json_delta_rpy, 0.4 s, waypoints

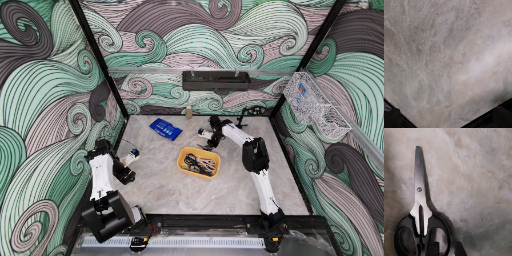R 458 -63 23, 11 22 -97, 88 -47 0, 14. L 202 390 138, 14 -10 -99, -60 -80 -1, 88. Camera -124 65 893, 64 0 -77, 1 -100 1

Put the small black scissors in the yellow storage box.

{"right": {"position": {"x": 0.0, "y": -1.9, "z": -16.6}, "rotation": {"roll": 0.2, "pitch": -0.6, "yaw": 0.0}}, "left": {"position": {"x": -0.1, "y": 0.0, "z": -0.2}, "rotation": {"roll": 0.0, "pitch": 0.0, "yaw": 0.1}, "grip": 1.00}}
